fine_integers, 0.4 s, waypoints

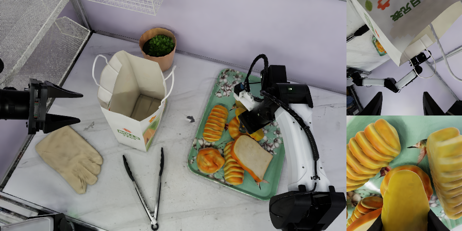R 488 -150 81, 10 11 -99, 75 -66 0, 49. L 288 278 324, 43 -72 -54, 81 5 58, 49. Camera 144 6 789, 38 12 -92, 30 -95 0
48818,-15048,8051,-28066,-12615,-2079,4922,28765,27754,32419,16812,13360,-1517,4893

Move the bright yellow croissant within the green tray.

49731,-19097,11993,-29809,-7942,-3777,4552,28753,27735,32385,16876,13388,-1562,4990
